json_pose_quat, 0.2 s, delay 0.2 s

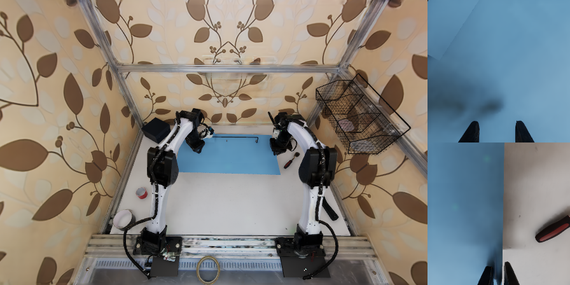R 427 -269 104, 2 2 -100, -3 -100 -2, 8. L 436 157 126, 6 -9 -99, -79 -62 1, 31. Camera -134 60 880, 63 1 -77, 1 -100 0
{"right": {"position": [0.427, -0.269, 0.104], "rotation": [0.008, -1.000, 0.013, -0.008], "gripper": 0.008}, "left": {"position": [0.436, 0.157, 0.126], "rotation": [0.027, 0.898, -0.437, 0.047], "gripper": 0.031}}

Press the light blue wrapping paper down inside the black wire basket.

{"right": {"position": [0.427, -0.269, 0.105], "rotation": [0.008, -1.000, 0.014, -0.006], "gripper": 0.000}, "left": {"position": [0.445, 0.117, 0.120], "rotation": [0.050, 0.788, -0.609, 0.080]}}
